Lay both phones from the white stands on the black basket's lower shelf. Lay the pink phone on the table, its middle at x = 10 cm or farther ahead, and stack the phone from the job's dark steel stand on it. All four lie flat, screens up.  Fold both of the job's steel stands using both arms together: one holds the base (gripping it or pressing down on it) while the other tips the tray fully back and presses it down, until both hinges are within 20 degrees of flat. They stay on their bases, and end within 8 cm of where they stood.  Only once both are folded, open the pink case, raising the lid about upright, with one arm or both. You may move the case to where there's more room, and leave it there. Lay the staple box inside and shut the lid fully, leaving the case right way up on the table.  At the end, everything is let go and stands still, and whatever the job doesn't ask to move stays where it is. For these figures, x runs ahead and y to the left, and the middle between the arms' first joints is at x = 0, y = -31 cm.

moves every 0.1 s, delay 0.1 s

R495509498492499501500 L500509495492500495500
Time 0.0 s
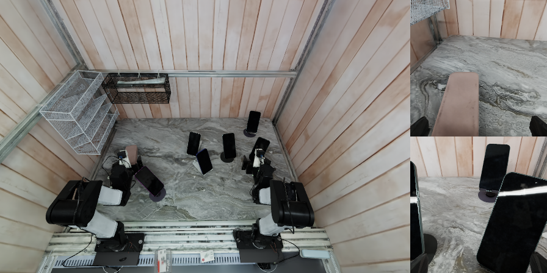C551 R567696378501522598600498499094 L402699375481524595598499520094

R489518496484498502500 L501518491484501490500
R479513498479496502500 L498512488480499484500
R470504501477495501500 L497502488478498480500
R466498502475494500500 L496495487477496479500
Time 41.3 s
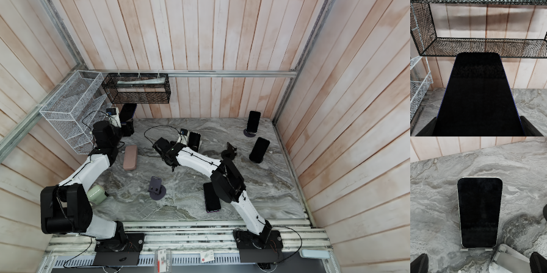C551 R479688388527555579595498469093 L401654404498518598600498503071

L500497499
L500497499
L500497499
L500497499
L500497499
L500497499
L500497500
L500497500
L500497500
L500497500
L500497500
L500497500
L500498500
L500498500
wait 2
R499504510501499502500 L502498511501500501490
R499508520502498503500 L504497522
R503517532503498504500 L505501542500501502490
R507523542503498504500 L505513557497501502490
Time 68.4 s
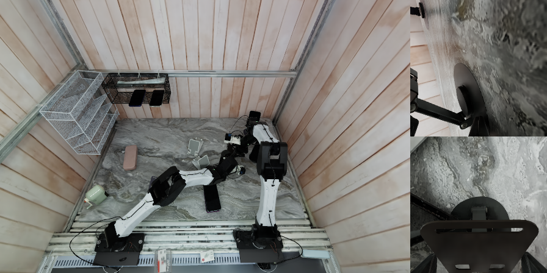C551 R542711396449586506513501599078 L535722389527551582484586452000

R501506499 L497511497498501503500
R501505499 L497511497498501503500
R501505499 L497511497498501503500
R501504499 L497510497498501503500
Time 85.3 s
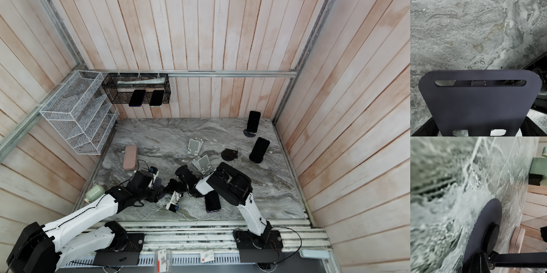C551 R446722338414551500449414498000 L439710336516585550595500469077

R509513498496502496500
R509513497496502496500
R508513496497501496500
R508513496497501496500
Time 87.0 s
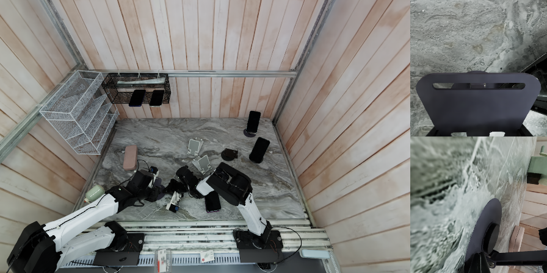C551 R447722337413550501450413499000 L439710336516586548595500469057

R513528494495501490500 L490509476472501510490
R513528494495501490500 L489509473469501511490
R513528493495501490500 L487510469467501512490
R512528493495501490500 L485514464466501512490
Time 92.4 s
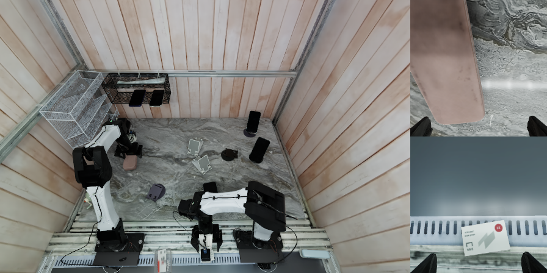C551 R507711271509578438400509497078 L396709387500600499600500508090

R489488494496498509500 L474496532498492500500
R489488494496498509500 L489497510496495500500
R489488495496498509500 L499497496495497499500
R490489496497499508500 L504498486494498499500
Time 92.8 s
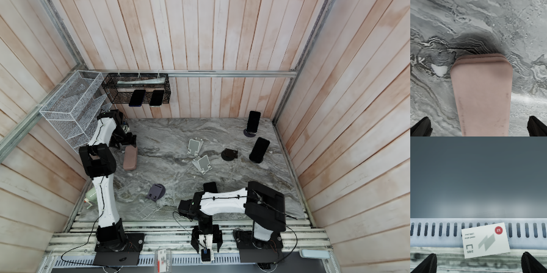C551 R506710270509577437400508496078 L387708398500600503599500514090

R491491498498499507500 L505498488495498499500
R492492499500499506500 L504498491496498500500
R493495500500500504500 L504498491496499500500
R496498501 L504498492496499500500
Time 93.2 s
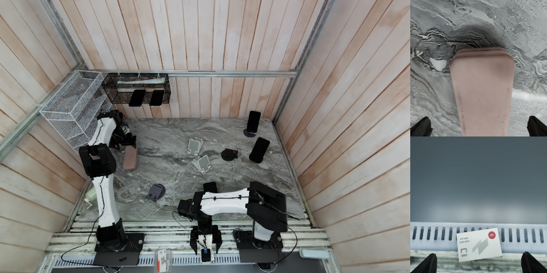C551 R504708269505576435400502494078 L388708396500600500599500515090

R498500501 L503498495
R499501502 L502498498
R499501502 L500498501
R499501502 L499498503
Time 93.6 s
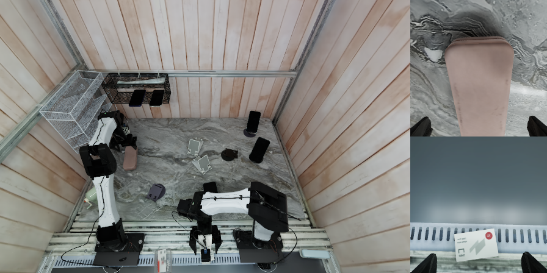C551 R504708269505576435400502495078 L389708394501600497599500516090

L498499503
L499500502
L499502501
L499502500
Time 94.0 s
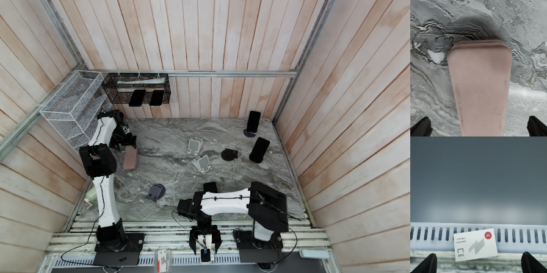C551 R504708269505576435400501495078 L388707395500600498599500516090

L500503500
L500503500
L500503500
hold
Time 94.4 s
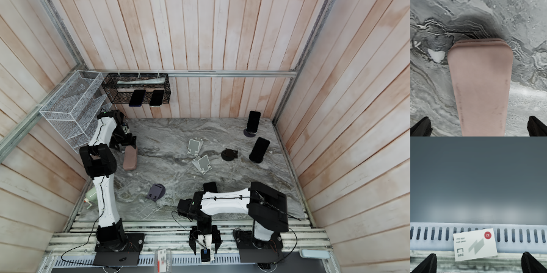C551 R504708269505576435400501495078 L388708395500600497599500516090

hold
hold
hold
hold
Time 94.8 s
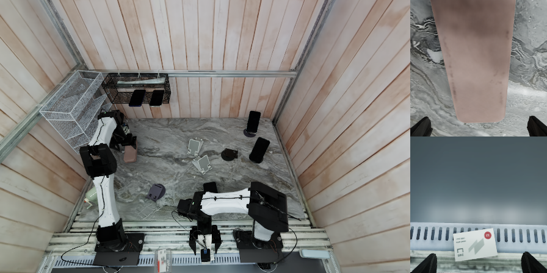C551 R504708269505576435400501495078 L388708395500600497599500516090

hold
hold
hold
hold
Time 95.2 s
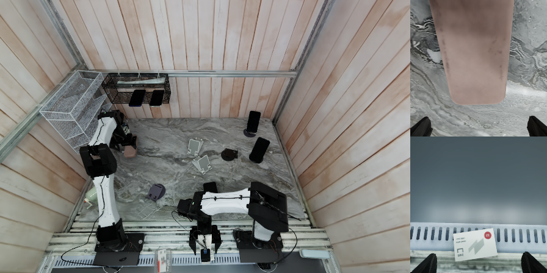C551 R504708269505576435400501495078 L388708395500600497599500516090

L499505505501499500500
L498510509501497500500
L496519515501496500500
L495524520502496500500
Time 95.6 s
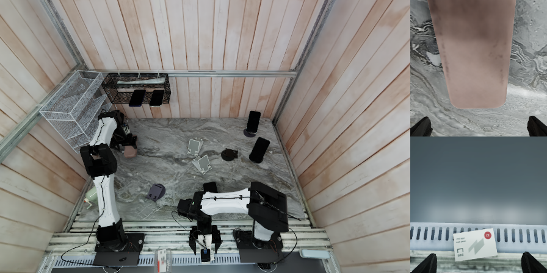C551 R504708269505576435400501495078 L388711397500600497599500517090

L495525519502496500500
L496524517502497500500
L496518514
L497514512
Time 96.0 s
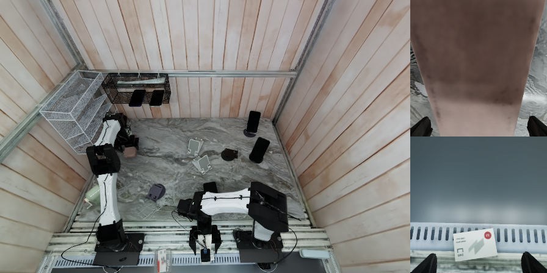C551 R504708269505576435400501495078 L387720401500600497598500519090

L497509508
L498506506
L498505504
L499507500
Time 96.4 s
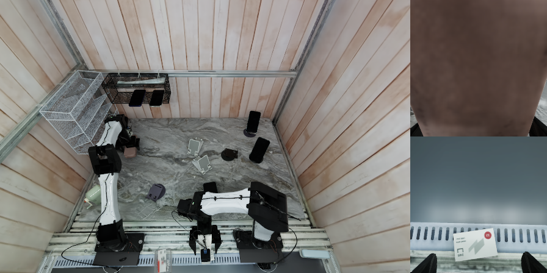C551 R504708269505576435400501495078 L387723403500600499598500519090

L499506498
L499503499
L499502499
L499502499
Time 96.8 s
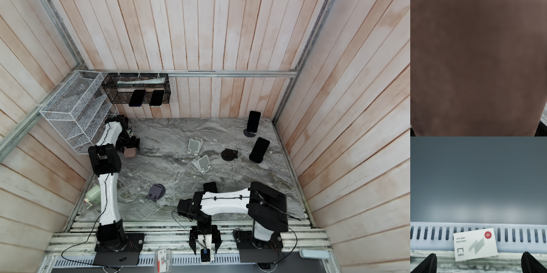C551 R504708269505576436400502495078 L387724403500600499598500519090

L499502499
L499502499
L499502499
L499502499
L499502499499499499470
L499502499499499499470
L499502498499499499484
L499502498499500500493
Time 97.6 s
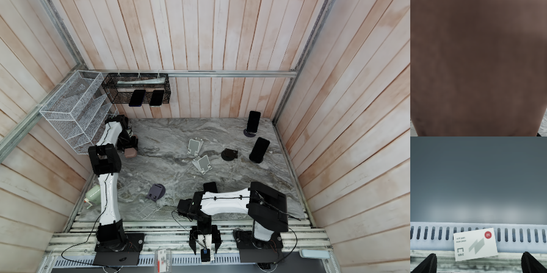C551 R504708269505576436400502495078 L387724403500600499598500520068

L500502499499500500493
L500502499499500500493
L500493499
L500483499
L504466493500500500490
L507449486
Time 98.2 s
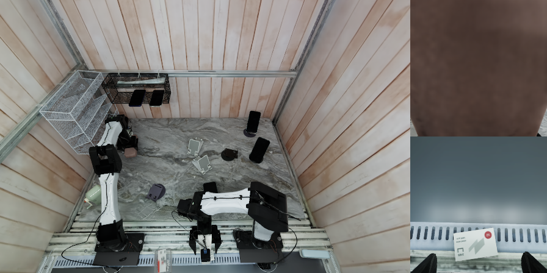C551 R504708269505576436400502495078 L387723403500600498598500520068

L520448478502503500490
L532445473504504500490
L552450468507507501490
L564460474511509501490
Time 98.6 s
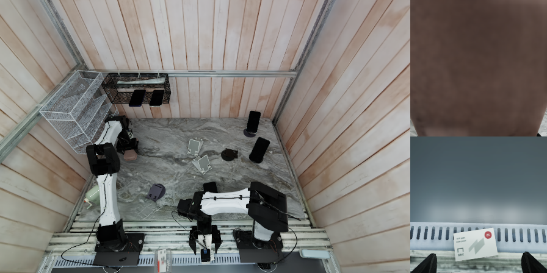C551 R504708269505576436400502495078 L395716391502599489599500517068

L573471477513508501490
L575478480513505500490
L574480478512504500490
L574479475511504499490
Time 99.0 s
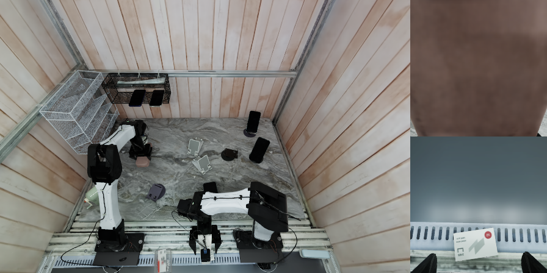C551 R504708269505576436400502495078 L420714378499600491600501506068

L573479470510504499490
L573480467510504498490
L572484463509504498490
L571488461508505497490
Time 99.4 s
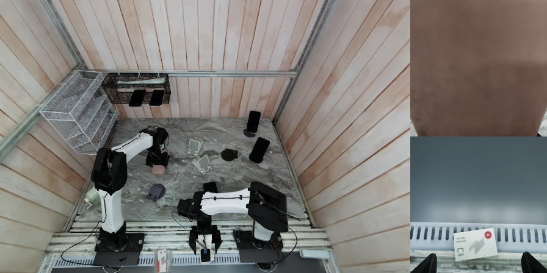C551 R504708269505576436400502495078 L445714365498600493600502495067

L567492461508505497490
L563496461508505496490
L547502471507504496490
L534507481507502495490
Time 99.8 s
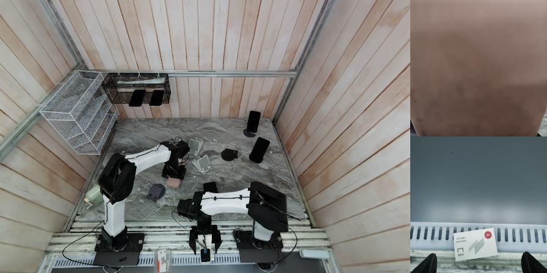C551 R504708269505576436400502495078 L467718349497600494599503484067

L518507495506500496490
L507508502505499496490
L503506505504499497490
L501506503503500498490
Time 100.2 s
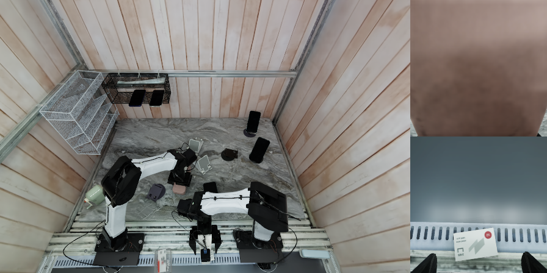C551 R504708269505576436400502495078 L470723346498600497599501484067

L501505502
L499506500
L498504499
L497504498
